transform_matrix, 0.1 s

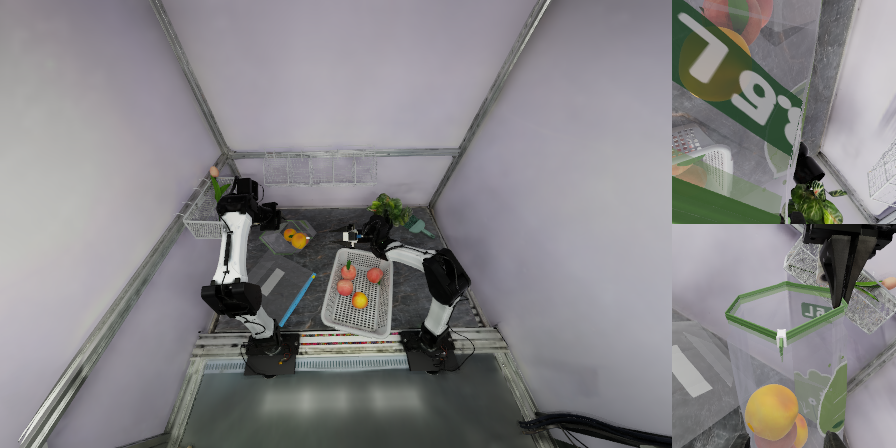R 336 67 261, 0 100 -1, 81 1 59, 38. L 378 259 318, 45 -43 -78, 86 -2 51, 1. Camera -115 66 884, 64 -2 -77, -2 -100 0
right matrix: -0.593 0.805 -0.001 0.336 0.010 0.009 1.000 0.067 0.805 0.593 -0.013 0.261; gripper: 0.038
left matrix: 0.238 0.859 0.454 0.378 0.901 -0.021 -0.433 0.259 -0.362 0.512 -0.779 0.318; gripper: 0.001

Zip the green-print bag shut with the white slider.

right matrix: -0.654 0.757 0.005 0.335 -0.007 -0.013 1.000 0.098 0.757 0.654 0.014 0.261; gripper: 0.030
left matrix: 0.238 0.860 0.452 0.378 0.901 -0.021 -0.433 0.259 -0.363 0.511 -0.780 0.318; gripper: 0.000
